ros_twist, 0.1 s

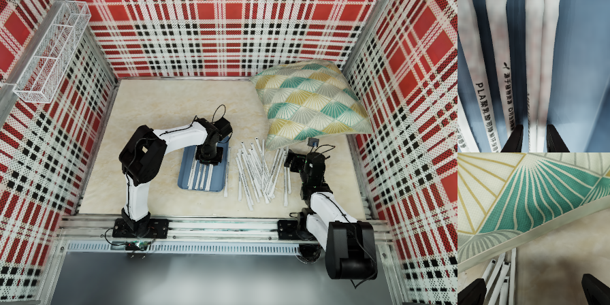R 285 -310 74, 88 -4 -48, -10 -99 -9, 87. L 266 55 20, -1 1 -100, -10 -99 -1, 21. Camera -186 -32 944, 48 1 -88, 1 -100 -1

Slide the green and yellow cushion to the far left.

right_twist: {linear: {x: -0.013, y: -0.036, z: 0.120}, angular: {x: -0.02, y: 0.25, z: 0.03}}
right_gripper: {position: 0.047}
left_twist: {linear: {x: -0.007, y: 0.003, z: 0.149}, angular: {x: 0.00, y: 0.00, z: 0.00}}
left_gripper: {position: 0.022}
